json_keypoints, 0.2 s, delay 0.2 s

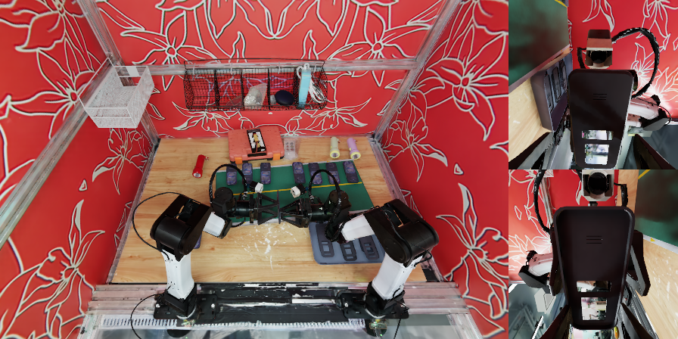R 261 -21 143, -1 100 -1, -2 -1 -100, 46. L 280 7 138, -1 -100 -1, 3 -1 100, 76. Camera -99 63 864, 61 2 -79, 0 -100 -2
{"right": {"points": [261.4, -140.8, 144.6, 261.4, -20.5, 176.5, 259.8, -21.1, 110.4]}, "left": {"points": [281.5, 126.9, 139.4, 281.7, 6.5, 186.6, 278.5, 7.4, 90.3]}}

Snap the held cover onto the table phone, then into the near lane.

{"right": {"points": [261.4, -140.8, 144.7, 260.8, -20.7, 154.1, 260.4, -20.9, 133.1]}, "left": {"points": [285.5, 123.9, 144.6, 284.9, 3.8, 192.9, 283.6, 4.0, 95.7]}}
